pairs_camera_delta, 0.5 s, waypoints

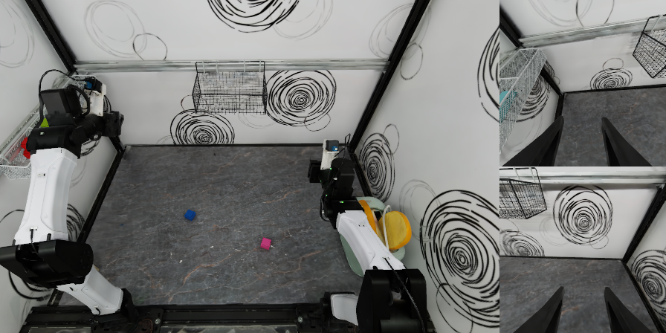R 238 -25 826, -2 -59 81, 100 -1 2, 56. L -419 -148 741, -1 -37 93, 99 10 5, 55. Camera 881, 1 -64 -77

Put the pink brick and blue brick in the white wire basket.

R: position x=+0 y=+0 z=+0 grip=-1 | L: position x=+181 y=+66 z=+108 rotation rx=-15.9 ry=+11.9 rz=+30.5 grip=+1
